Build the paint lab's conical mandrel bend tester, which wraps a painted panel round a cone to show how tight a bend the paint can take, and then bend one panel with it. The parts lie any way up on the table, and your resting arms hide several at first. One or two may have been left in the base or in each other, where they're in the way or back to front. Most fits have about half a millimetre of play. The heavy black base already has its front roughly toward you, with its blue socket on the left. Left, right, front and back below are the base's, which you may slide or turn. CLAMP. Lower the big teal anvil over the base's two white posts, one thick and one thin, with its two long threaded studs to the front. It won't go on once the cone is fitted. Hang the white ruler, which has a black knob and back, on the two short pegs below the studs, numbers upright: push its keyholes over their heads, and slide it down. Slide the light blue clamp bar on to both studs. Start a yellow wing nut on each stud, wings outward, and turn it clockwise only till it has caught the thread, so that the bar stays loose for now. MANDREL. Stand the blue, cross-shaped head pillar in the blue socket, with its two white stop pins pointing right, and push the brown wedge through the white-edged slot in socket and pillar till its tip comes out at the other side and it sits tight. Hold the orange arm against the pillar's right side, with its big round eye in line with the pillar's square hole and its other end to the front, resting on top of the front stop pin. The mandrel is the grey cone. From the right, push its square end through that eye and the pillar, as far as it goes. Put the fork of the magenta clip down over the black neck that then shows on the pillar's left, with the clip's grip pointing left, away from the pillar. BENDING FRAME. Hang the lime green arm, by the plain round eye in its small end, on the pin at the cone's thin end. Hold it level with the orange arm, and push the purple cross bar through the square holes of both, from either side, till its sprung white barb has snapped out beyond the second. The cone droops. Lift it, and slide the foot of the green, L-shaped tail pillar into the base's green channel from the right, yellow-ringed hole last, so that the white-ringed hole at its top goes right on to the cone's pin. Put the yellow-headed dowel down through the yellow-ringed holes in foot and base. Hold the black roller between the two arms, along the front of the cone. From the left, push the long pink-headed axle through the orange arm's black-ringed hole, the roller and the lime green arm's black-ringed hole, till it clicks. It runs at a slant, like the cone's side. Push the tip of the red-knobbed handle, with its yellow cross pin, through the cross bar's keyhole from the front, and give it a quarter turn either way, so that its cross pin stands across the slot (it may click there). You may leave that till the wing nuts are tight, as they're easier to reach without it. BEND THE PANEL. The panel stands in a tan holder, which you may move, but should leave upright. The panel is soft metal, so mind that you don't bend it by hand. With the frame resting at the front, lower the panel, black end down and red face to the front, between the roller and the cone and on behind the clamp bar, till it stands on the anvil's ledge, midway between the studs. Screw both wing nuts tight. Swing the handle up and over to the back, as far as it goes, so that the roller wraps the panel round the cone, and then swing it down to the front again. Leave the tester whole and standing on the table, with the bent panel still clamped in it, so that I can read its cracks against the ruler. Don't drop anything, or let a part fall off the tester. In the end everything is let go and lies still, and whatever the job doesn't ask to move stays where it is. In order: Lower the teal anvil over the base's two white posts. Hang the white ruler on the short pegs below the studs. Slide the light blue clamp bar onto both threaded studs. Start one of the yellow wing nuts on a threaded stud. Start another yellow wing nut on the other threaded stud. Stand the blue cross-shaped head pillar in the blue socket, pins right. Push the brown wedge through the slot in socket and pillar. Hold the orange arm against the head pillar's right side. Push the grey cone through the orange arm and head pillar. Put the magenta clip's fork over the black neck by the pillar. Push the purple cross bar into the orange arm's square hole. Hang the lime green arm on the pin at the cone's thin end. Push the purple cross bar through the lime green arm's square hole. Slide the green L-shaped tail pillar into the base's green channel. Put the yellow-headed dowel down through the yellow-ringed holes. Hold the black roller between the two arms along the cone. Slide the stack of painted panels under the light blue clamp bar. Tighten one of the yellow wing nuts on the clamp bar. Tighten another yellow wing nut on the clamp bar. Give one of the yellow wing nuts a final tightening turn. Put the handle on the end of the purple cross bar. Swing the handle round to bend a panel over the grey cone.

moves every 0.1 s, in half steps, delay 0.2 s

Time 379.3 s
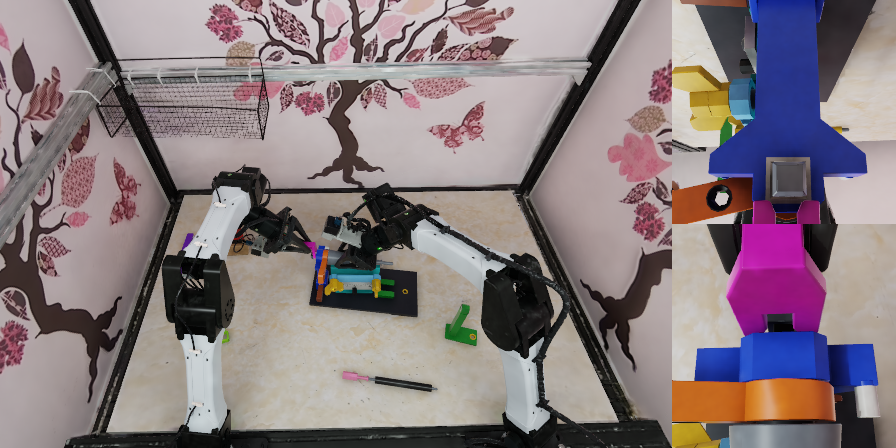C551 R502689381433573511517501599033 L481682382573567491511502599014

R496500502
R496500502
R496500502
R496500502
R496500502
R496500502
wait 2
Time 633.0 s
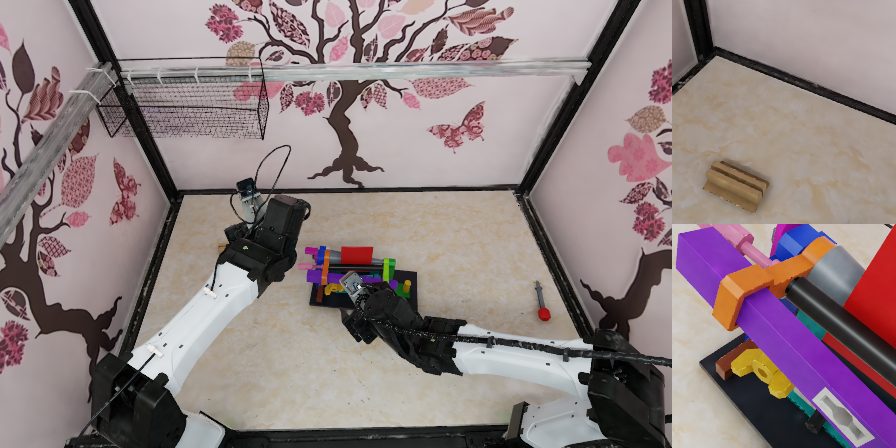C551 R511684351461550578580476555075 L455652381458543580587495548083

R493454512548548522500 L497510501
R486464496550550519500 L497504501
R484472483550552514500
R478482470547548508500
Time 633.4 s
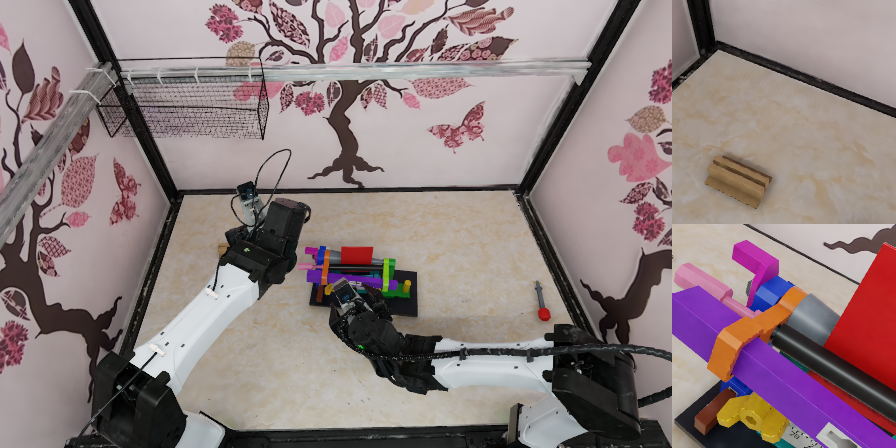C551 R506683350471531591588471538075 L455654381458544580587495549083

R477484465544546505500
R486470477534540509500
R487484490528532508500
R486504501523526505500
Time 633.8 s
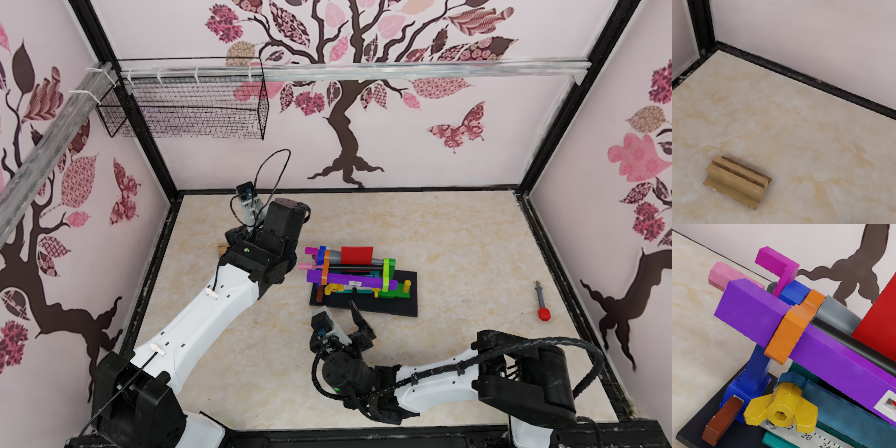C551 R499689343484513598590460520075 L455654381458543580587494549083

R486514503516522500500
R502528520513522498500
R515520533508522502500
R520522540507522504500
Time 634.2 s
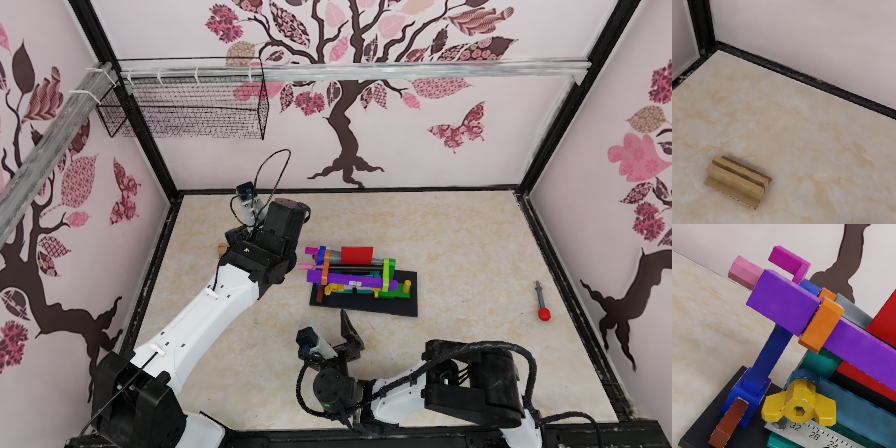C551 R495694342492504600589455509075 L455654381458543580587494549083

R523518540505520503500
R521514534504518505500
R518510528504516505500
R517508527503516507500
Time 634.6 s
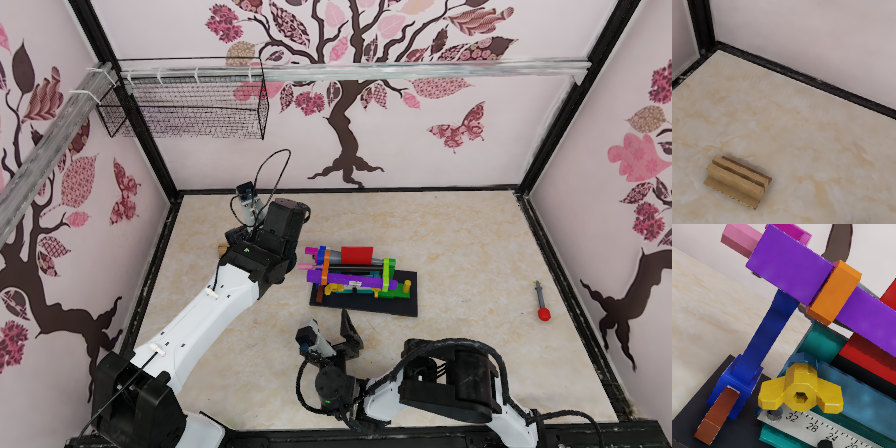C551 R496699346497501600588452503075 L455654381458543580587494549083

R517510527503516507500
R516510524502514504500
R515506518502512504500
R509500520501510505500
